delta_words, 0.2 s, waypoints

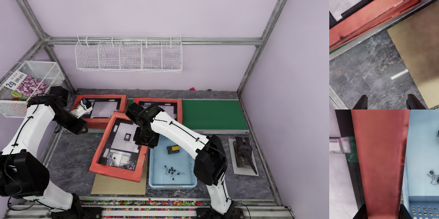R -82 715 369, -16 99 4, 97 16 -16, 31. L -382 688 439, 13 97 21, 87 -1 -50, 47. Camera 873, 1 78 63, 100 -1 0

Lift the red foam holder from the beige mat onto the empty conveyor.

R right 56 up 21 away 28 tipaway 2 cw 12 tipleft 4 close 31 L right 0 open 1
